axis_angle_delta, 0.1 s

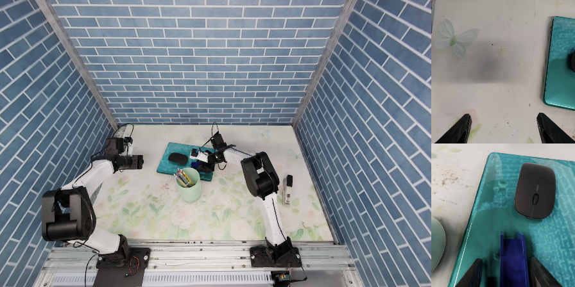R 420 25 40, 7 75 -66, 100 -5 4, 54. L 397 337 112, 57 0 -82, 0 -100 0, 74. Camera -127 -58 886, 64 -1 -77, -1 -100 1

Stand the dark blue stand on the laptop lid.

right position: -0.7 0.3 -0.3; rotation: 0.50 0.74 0.45 2.2; gripper: 5.5
left position: 0.0 0.0 0.0; rotation: -0.12 -0.99 0.06 0.1; gripper: 7.4
